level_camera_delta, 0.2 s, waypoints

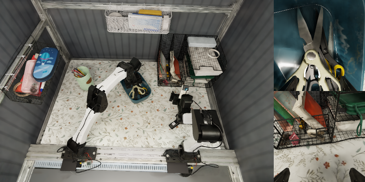R 292 883 532, 11 39 92, 99 6 -15, 90. L -10 893 612, 24 96 17, 93 -27 24, 66. Camera 963, 0 85 53, 100 0 0

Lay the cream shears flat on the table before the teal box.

L499521502500500499499
